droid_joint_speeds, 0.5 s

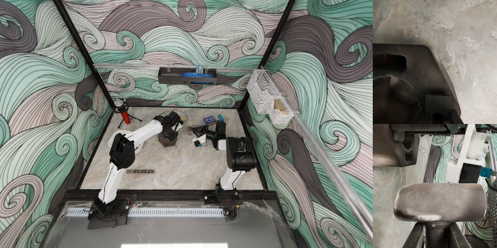R joints -6 97 36 39 -60 -105, 382 -196 155, 55 81 -19, 16 12 98, 20. L joints -44 133 117 -57 -3 8, 387 -49 90, 25 -17 -95, -76 -64 -8, 22. Camera -146 -61 882, 62 -10 -77, -12 -99 3

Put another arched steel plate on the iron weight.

[0.00, 0.00, 0.00, 0.00, 0.00, 0.00, 1.00, 0.00, -0.01, 0.01, -0.02, 0.00, 0.00, 0.55]
